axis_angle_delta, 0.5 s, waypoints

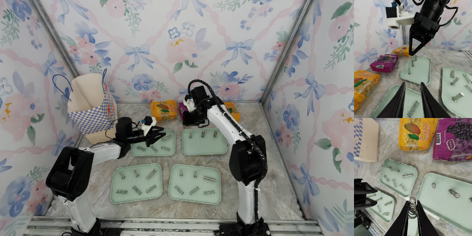R 454 -92 177, 31 44 -84, 31 -89 -35, 16. L 411 25 168, 31 -93 -19, -95 -31 0, 30. Camera -103 -56 878, 64 1 -76, -3 -100 -3

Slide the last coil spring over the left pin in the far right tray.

right position: 3.1 -5.7 -3.5; rotation: 0.16 0.46 -0.88 14.0; gripper: 0.0
left position: -1.2 0.8 -1.1; rotation: 0.81 0.55 -0.21 4.0; gripper: 3.1
